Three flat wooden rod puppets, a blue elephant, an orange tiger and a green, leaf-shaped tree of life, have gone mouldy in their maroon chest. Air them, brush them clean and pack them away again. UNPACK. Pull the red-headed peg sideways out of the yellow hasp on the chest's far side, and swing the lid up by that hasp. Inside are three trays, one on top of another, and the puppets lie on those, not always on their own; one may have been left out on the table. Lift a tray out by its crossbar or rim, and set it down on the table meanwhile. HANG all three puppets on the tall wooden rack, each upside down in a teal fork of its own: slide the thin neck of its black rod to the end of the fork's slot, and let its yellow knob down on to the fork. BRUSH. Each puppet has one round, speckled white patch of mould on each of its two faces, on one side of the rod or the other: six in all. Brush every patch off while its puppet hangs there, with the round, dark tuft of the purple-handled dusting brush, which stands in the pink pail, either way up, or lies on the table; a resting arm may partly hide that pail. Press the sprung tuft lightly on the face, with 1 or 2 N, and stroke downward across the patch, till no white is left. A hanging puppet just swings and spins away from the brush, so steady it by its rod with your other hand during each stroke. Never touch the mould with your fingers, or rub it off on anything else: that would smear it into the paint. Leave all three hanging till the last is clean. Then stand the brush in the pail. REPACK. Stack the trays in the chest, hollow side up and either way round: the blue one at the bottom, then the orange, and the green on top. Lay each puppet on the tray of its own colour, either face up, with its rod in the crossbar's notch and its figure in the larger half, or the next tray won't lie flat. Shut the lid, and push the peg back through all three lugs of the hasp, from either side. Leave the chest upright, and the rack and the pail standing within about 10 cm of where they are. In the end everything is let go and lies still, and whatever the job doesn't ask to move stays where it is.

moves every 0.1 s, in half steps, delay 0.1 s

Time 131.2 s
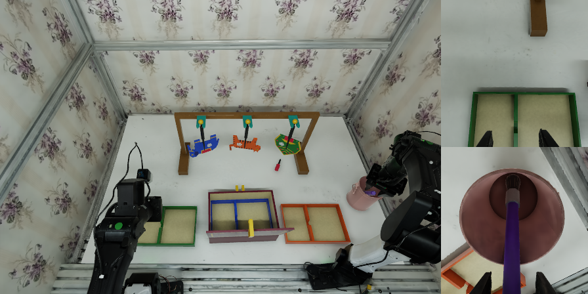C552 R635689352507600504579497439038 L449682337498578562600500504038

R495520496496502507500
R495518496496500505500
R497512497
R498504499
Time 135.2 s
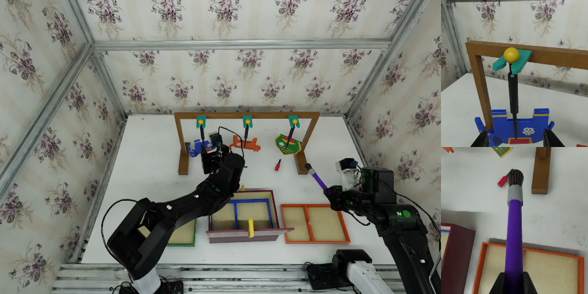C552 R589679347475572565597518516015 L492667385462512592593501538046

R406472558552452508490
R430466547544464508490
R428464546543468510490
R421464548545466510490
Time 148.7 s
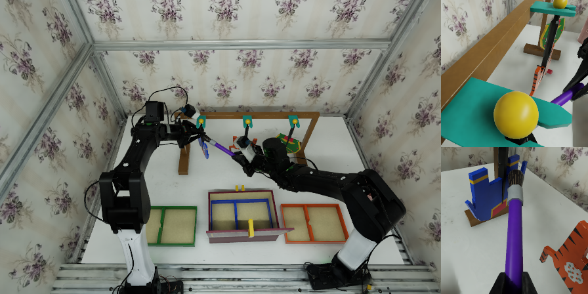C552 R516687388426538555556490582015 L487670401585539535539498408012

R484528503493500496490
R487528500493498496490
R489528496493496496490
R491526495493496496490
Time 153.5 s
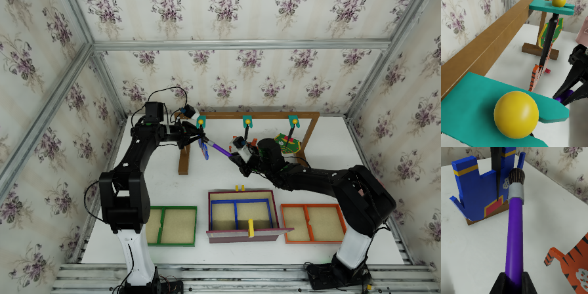C552 R514691389427540555557491582014 L487671400586539534539496408012

R502538492496500494490 L498498506
R504546493496500494490 L498498506
R507554492496500492490 L498498506
R517556487494500492490 L498498506
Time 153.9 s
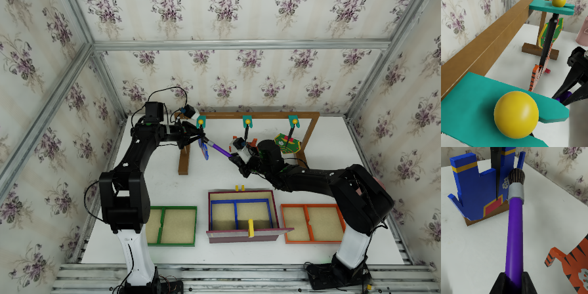C552 R514692390426538556557491582014 L487671400586539534539496408012

R525554481494500492490 L498498506
R543530472496500494490 L500498506
R555498472501504498490 L499498508
R569458476509508505490 L499498508
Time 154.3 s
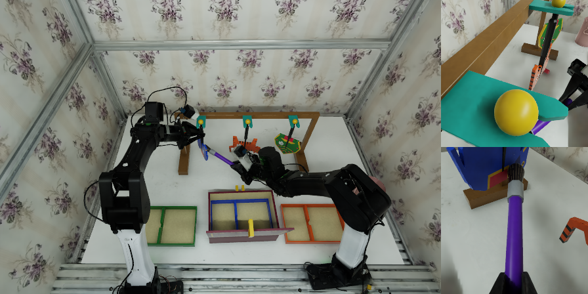C552 R517702384426544551554493584015 L487671400586539534539495408012

R577416489517514512490 L499498508506500502490
R586402507524524516490 L500498506506500502490
R585404517528526517490 L499498508506500502490
R584418527528530517490 L499498508506500502490
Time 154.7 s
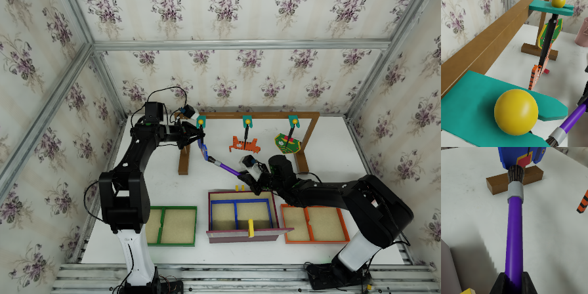C552 R523699373423543547550495587015 L487671400586539534538495408012

R573440542524532512490 L500496506
R567446545520532511490 L500498506
R566446544520532511490 L500498506
R570444544522534511490 L499498508
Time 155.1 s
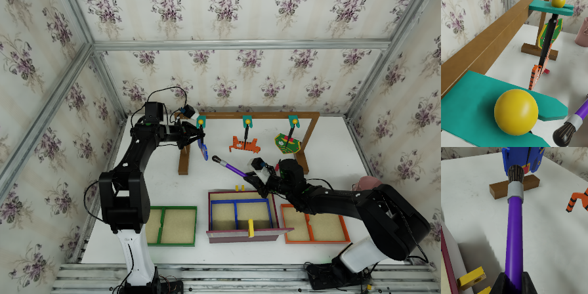C552 R528696370421538549551494586015 L487671400586539534538495408012

R567444545522534511490 L500498506
R562446547520532511490 L500498506
R562448547520532511490 L500498506
R561448547518532510490 L500496506
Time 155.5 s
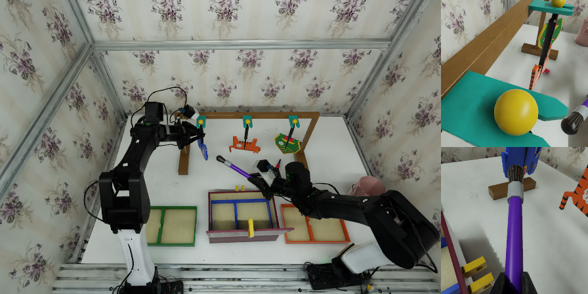C552 R531694368421535551552493585015 L487671400586539534538495408012

R561450545518534510490 L500498506
R557450546518532508490 L500498506
R554454549517532507490 L500498506
R550456552515532507490 L500498506
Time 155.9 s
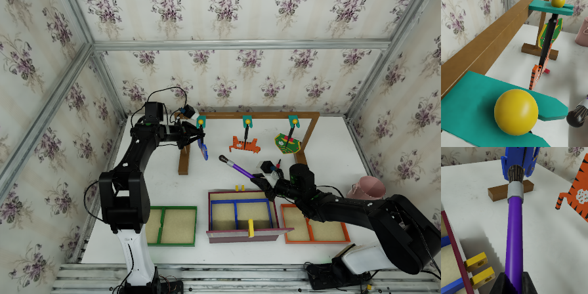C552 R533693367421533552553493585015 L487671400586539534538495408012

R549458551515532507490 L500498506
R549458551515532507490 L500498506
R549458551515532507490 L500498506
R542462547513528506490 L500498506
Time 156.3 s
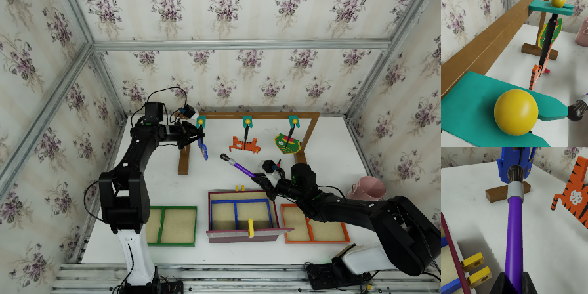C552 R535691369422531555555492583015 L487671400586539534538495408012

R529478535510522503490 L500498506
R518494523504516499490 L500498506
R512500514501512498490 L500498506
R508504509499508497490 L500498506
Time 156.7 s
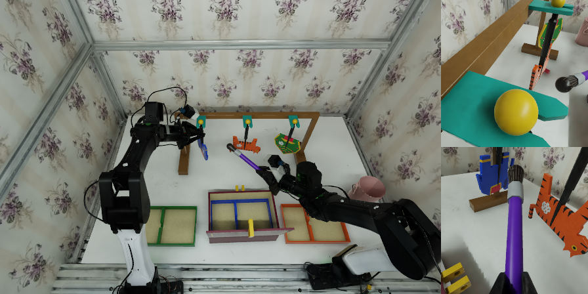C552 R539687373426526562562489578015 L487671400586539534538495408012

R505502504 L500498506
L500498506
L500498506
R499504497 L500498506
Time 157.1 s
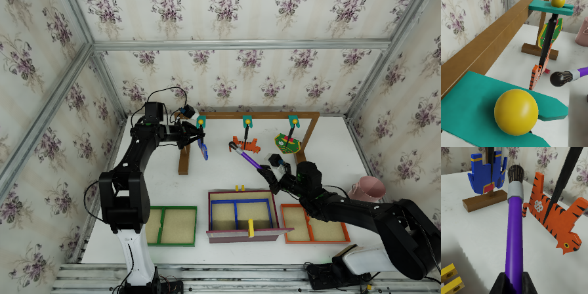C552 R540687374429526565565489576015 L487671400586539534538495408012

R499504497 L500498506
R499504497 L500498506
L500498506
L500498506
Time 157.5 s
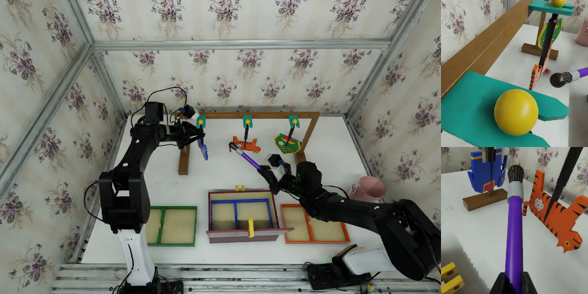C552 R540688374429527565564489576015 L487671400586539534538496408012

L500498506
L500498506
L500498506
L500496506
R495498484490502511490 L500498506504482501490
R491498468477506520490 L499498508504466501490
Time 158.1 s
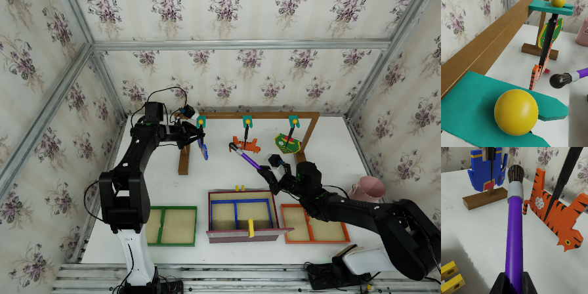C552 R540688374429527565565490576015 L487671400586538534538496408012

R489500456466510527490 L498496508501452503490
R484508451459512529490 L496496507497446503490
R485518455455514530490 L496496505494444500490
R487522462450516530490 L498496506494444500490
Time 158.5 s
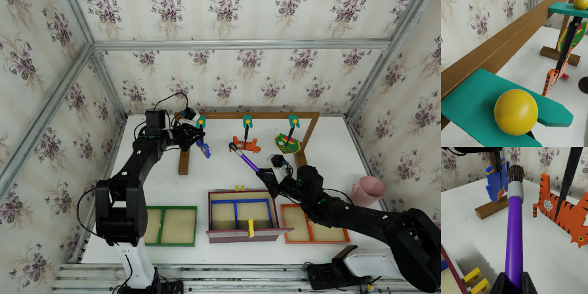C552 R537685368427526564567508574015 L487671401577537552556501417012

R489522469450518530490 L496496505494442498490
R487518475451520528490 L497498503494442498490
R486516477451520528490 L497498503494442498490
R484516478451522528490 L497498503494442498490
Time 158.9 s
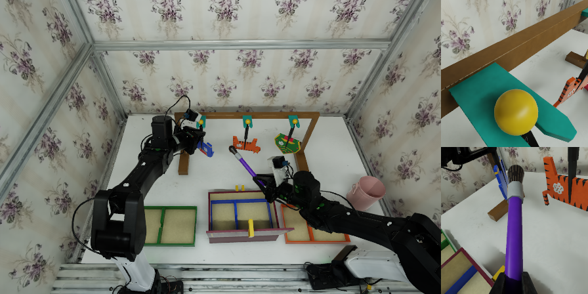C552 R534686362428529563569533564015 L486671401560538571576500435012

R483510482451522528490 L497498503494442498490
R482504486453522529490 L496500505496440499490
R480496491455522528490 L495500503497444497490
R478490495462522528490 L496502499497450497490
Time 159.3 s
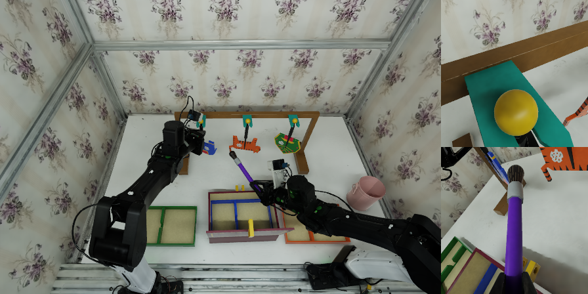C552 R532688358430535562569555547015 L486671402537539585592500460012

R480490496470518522490 L495502496497460497490
R482494496473516519490 L496504494496466499490
R482496496474516517490 L496504494496470499490
R480496498474514517490 L496504494494470498490
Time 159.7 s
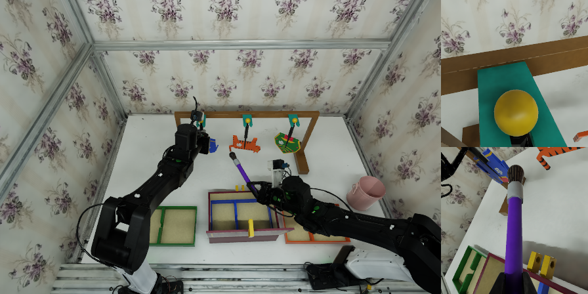C552 R529687357431537562565569532015 L486671403518538591598500481012

R482496498479512514490 L496502494494474498490
R489500503485510508490 L496502499496468499490
R492504504491506503490 L496500501496460499490
R492506504496504501490 L496500501496454499490
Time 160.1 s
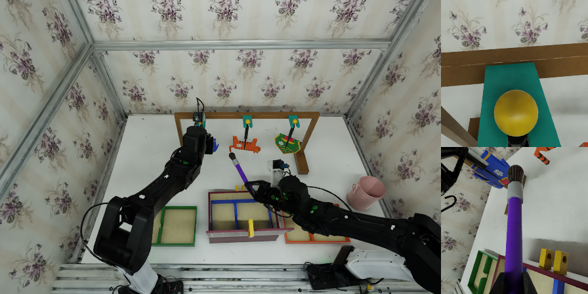C552 R527686356431538562561576521015 L485671402503538593600500497012

R492504504 L494500500496450499490
R493502502 L494500500496450499490
R493498502 L494500498497450497490
R495496503 L494500498497468497490
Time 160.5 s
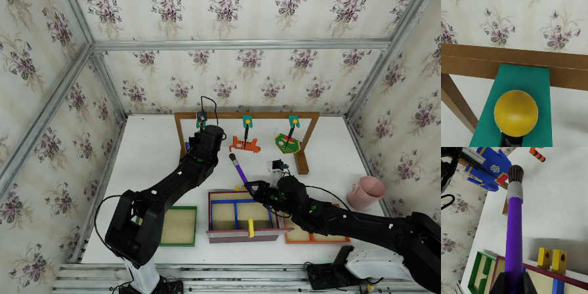C552 R527687356432539562562576519015 L485671402477537590597501524012

L495502496495484496490
L499502497494496498490
L503502497494502498490
L504498499494504498490
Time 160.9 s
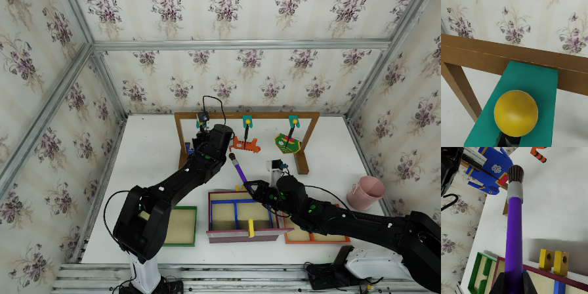C552 R526687356432539562562576519015 L485671402467537587594501535012

L504498499494504498490
L504498499494504498490
L504498501
L504498501
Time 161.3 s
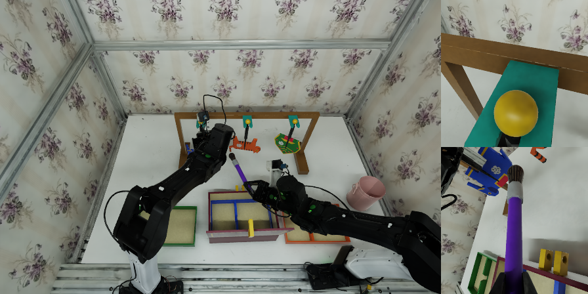C552 R526687356432539562562576519015 L485671402467538586594502535012

L504498501
L504498501
L504498501
L504498501
L504498501
L504498501
L504498501
hold
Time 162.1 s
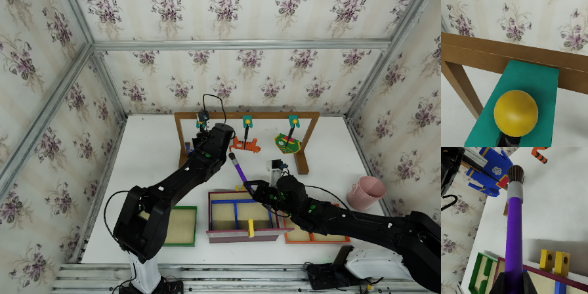C552 R526686356432539562562576519015 L485671402467539586594502535012

L504498501
R480500517497486501490 L504498501
R459498535494474504490 L504498501
R445494545492464506490 L504498501
R448486544493464508490 L504498501
R454484525497466510490
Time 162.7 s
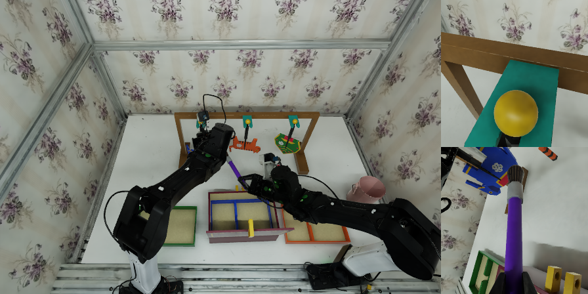C552 R521688362428541556561577521015 L485671402467539586594502535012

R462488515497470510490 L503498503
R471492512496478507490
R481494513496484505490 L504498501
R487492515499490504490 L504498501
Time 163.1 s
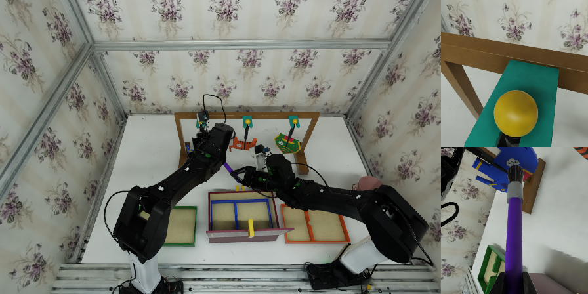C552 R514686367419539545554580527015 L485671402467539586594502535012

R491494514499494502490 L504498501
R493498515 L504498501
R495498515 L504498501
R494500517
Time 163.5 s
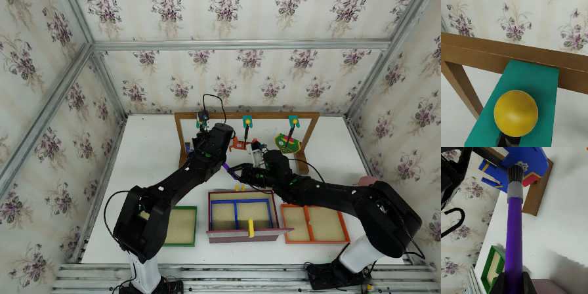C552 R512685369418538542552580529015 L485671402467539586594502535012

R496500518 L504498501
R500502515 L504498501
R503502511 L504498501
R507500511 L504498501
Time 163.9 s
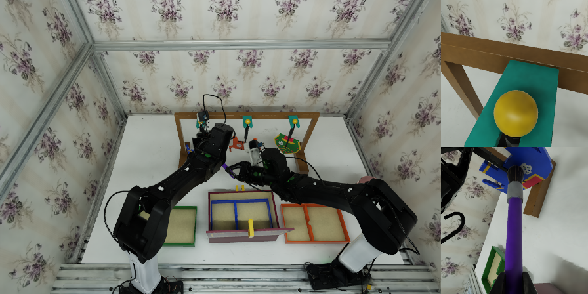C552 R510685370417538541552580530015 L485671402467539586594502535012

R507500511 L503498503
R507500511 L504498501
R507500511
R506500508
R504500506
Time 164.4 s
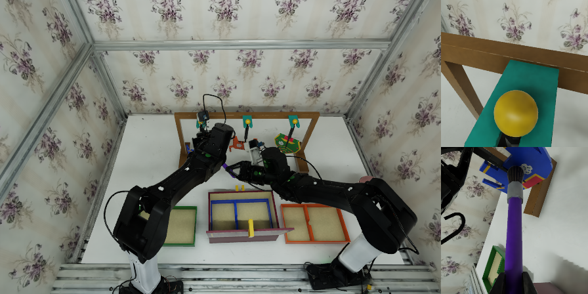C552 R510685370417538540551581530015 L485671402467539586594502535012

R503502505
R503502505
R503502505
R503502505
R503502505
R503502505
R503502503
R503500503
R503502503
R503502503
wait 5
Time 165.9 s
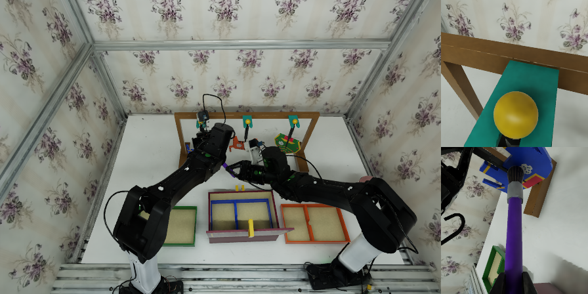C552 R510685371417538540551581530015 L485671402468539586594501535012

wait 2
R505504504
R506506506
R508512507499502497490
R508516507497502497490
R509522505
R510526503495502496490
R510532501494502494490
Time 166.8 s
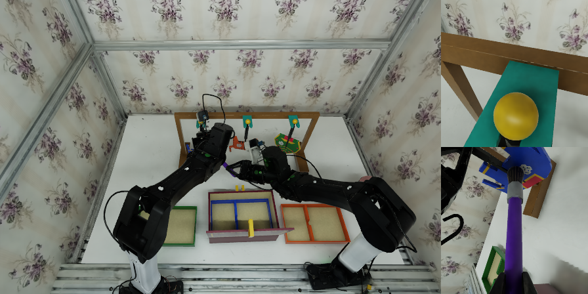C552 R511685371416538540551581530015 L485671402468539586594501535012

R511536499492502493490
R511544497492502493490
R512550495490502491490
R516556490489502490490
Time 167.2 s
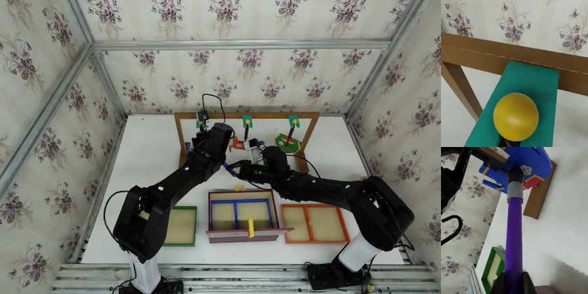C552 R510686372416537540550581531015 L485671402468539586594501534012

R521560486487504489490
R533552469489506490490
R544540453490510491490
R549504440499516496490
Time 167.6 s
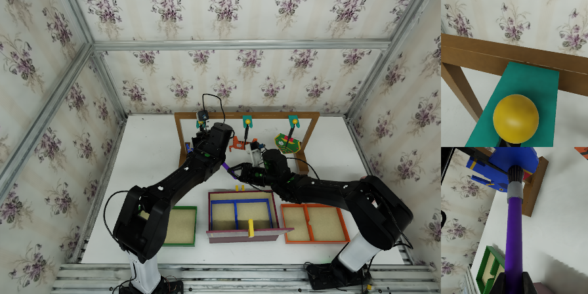C552 R514692371419541542554580527015 L485671402468539586594501534012

R540456427510516503490
R526446433511514506490
R515468440506510502490
R512502449499508497490
